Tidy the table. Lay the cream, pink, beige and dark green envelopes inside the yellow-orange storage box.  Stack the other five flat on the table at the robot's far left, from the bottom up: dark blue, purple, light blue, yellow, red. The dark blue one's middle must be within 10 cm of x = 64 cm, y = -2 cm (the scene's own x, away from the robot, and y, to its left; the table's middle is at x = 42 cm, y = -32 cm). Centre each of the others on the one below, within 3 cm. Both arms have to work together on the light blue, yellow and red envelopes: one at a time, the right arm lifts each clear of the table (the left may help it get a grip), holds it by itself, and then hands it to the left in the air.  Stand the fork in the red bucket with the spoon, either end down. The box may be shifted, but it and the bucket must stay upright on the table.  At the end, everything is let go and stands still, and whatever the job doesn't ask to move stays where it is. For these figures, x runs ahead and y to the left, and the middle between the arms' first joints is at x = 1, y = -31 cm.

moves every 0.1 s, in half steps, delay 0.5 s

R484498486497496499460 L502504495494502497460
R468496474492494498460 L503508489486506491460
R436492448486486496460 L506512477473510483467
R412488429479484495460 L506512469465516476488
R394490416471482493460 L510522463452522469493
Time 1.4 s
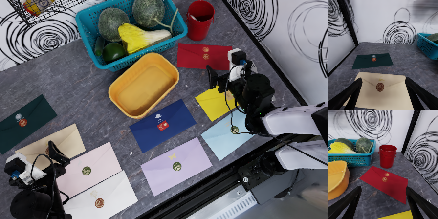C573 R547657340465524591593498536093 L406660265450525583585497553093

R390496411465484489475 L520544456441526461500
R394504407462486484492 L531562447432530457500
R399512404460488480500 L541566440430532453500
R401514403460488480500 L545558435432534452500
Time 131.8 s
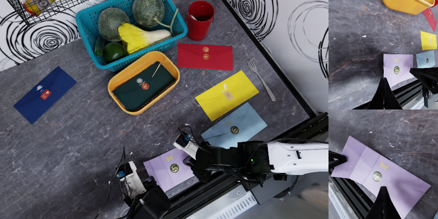C573 R515676259440580501549535580000 L491671245514581557581458540003

R495494503
R496498502
hold
hold
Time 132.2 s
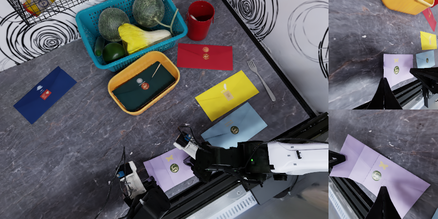C573 R516676259441581501549535580000 L491671245514581557582458539003

hold
hold
R517498511498500496540 L493480495503496496498
R537498523496500493540 L484462491505494493498
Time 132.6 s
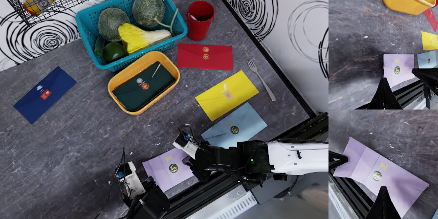C573 R515675259440580502549535580000 L490672244513581558582459540003

R574498542491500487527 L465424480510488485498
R605502549487496480500 L448402471510482481498
R635514551481492469500 L428390470510478477498
R656526542478486462500 L417386472508476477498
R660524533472480460500 L410396489506478477498
R653512523471476466500 L412412501502484478498
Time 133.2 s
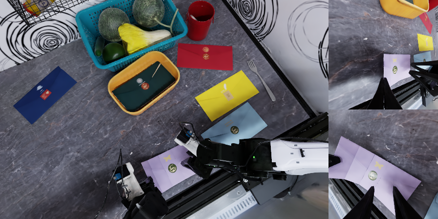C573 R517674263440580503551535579040 L489667244515578561580455539003

R643504517469470471500 L409440525501492481498
R638504513466468475500 L416458542501502481498
R632500514468468478500 L418468568506512481498
R627496521473470483500 L423472590510520481498
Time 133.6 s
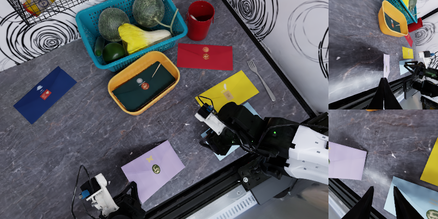C573 R535673279450586506564532570041 L478647242516567573568439541003

R617492520475474484500 L423466611520524483498
R607494518475476484500 L418456623528524485498
R578496502477480487500 L409446632535520488498
R556496491479484491500 L399438635537516489498
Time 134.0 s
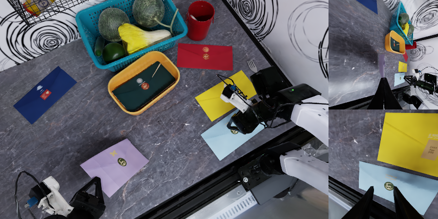C573 R559674292466594496571528564041 L456639246506565576553434553003

R526496473480488497500 L392440634536512492498
R508496464480492501500 L387448632534508491498
R497496461482494505500 L385454629529506491498
R493496461483496507500 L381458626528504490498
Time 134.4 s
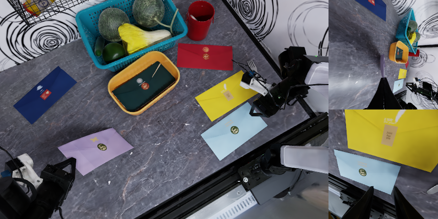C573 R579674303477596488571525566041 L438643260512568572545432558003

R492496464483498507500 L378462624527502490498
R490496464485500506500 L378468619526502489498
R490498469485500506500 L386482610521502489498
R492498477489500506500 L394496599519502488498
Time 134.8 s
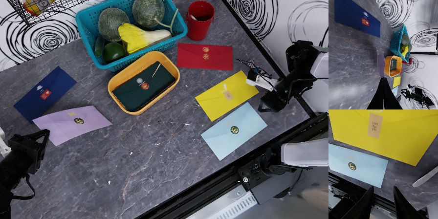C573 R585674305482597485569523569041 L418641279515561578540425552003

R493500483493500504500 L416528572512504489498
R494500489 L431552550509504491498
R494500494 L454570520501506497498
R496502497 L466572504497506504498
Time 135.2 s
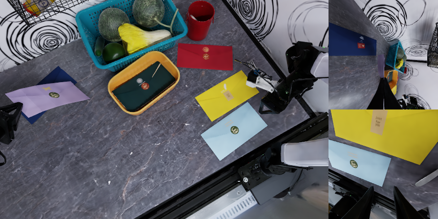C573 R585674303482597482568526569041 L397640298514555583537420547003

R496502497 L472566494497508511498
L472568490494506514498
L469580485491506516498
L470596477486504516498
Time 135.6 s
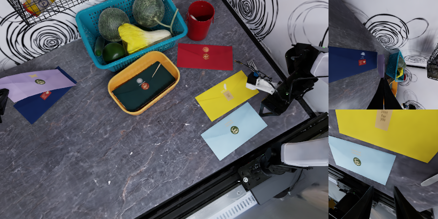C573 R584673301481596478567529568041 L383647308514553584533418546003

L471606475483504516498
L472608472483502516498
L474596477485502515498
L476584481489502513498
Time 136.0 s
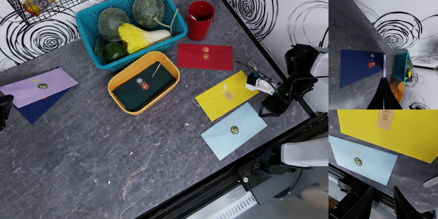C573 R584674300480595477567530568041 L379657307512557581538422549003

L481556490493504508498
R502498504 L484536495
L486524496500502500530
L486518496502500499530
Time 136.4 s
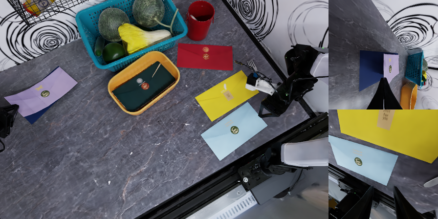C573 R584674300480595477567530568041 L376670303508566575544430556003

L487516493501500497521
L488514490
L491504482
L492494472
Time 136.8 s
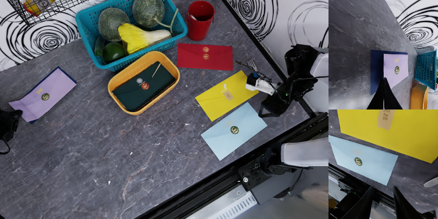C573 R584674300480595477567530568041 L375677301505569572549435559007

L499474464502502495540
L504448460504502495540
L514408467508504498540
L523390470508504498523
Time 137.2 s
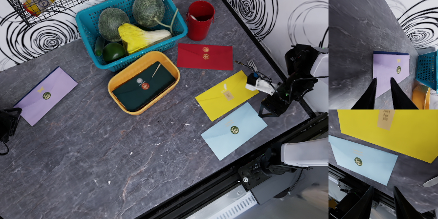C573 R584673300480595478567530568041 L373677300504570572549436559031

L525398480507504496513
L526416481506504494500
L522452486503504494500
L518478491502504492500
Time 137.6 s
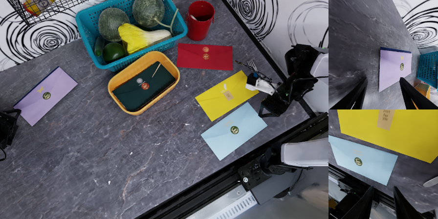C573 R584673300480595478567530568041 L373676295504571570548437561075

L513490495502504492500
L511490499503504494500
L509488500506504494500
L508486502506504494500
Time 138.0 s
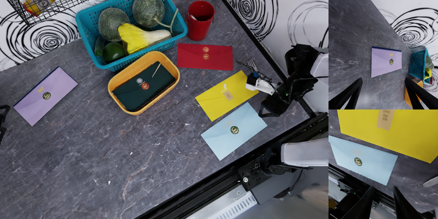C573 R584674300480595478567530568041 L374662292502570571549437560092

L505486502506504494500
L504486503505504497500
L501488502
L496488502
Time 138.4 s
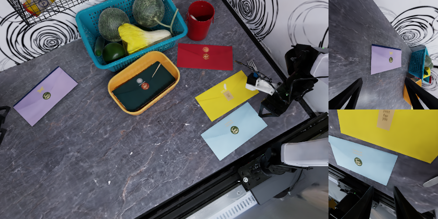C573 R584674300480595478567530568041 L376661291503571570548437561092

L496490502
L496490502
L496490502
L497492504
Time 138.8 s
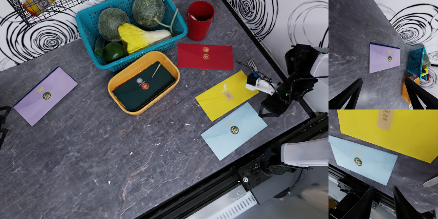C573 R584674300480595478567530568041 L377661290506570571548435559092

L497494504
L496496502
hold
hold
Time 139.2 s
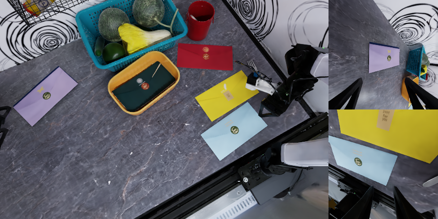C573 R584673300480595478567530568041 L377660290507569572548434559092

hold
hold
R504500503 L520504499501502502460
R507500505500502500500 L540508495501506502460
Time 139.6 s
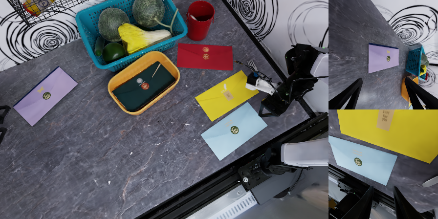C573 R584673300480596478567530568041 L377659291507569572548434558092

R507502505 L587516488500512504460
R505502502 L620524486501520506460
R502504499 L655530488503526510460
R501504497 L662530489505528513475
R501504497 L659530488506528515493
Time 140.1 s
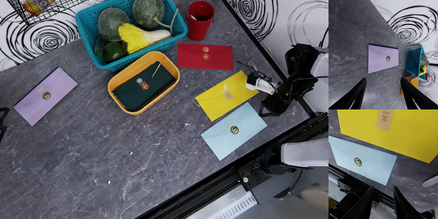C573 R584673301480596478567529568041 L377659290506569572548434558064

R501504497 L652530488507526517500
R501504497 L650530488508524516500
R501504497 L653532485506524515500
R501504497 L653532485507522512500
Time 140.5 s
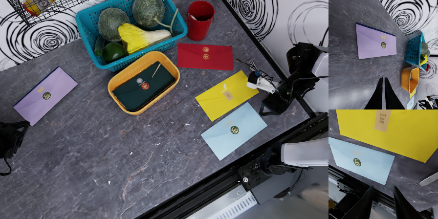C573 R584673301480596479568529568041 L397661286513569571555435553004

L651530486507520512500
L648532485507518512500
L647530488507516512500
L646528493507516512500
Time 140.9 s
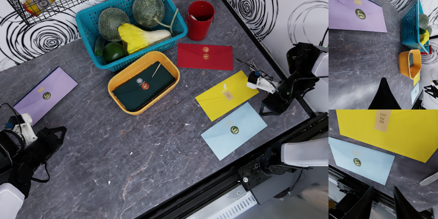C573 R584673301480596479568529568041 L425664282522568570567437540000

L643526497507514512500
L643526501506514511500
L644530503504514512500
L644538507500514513500
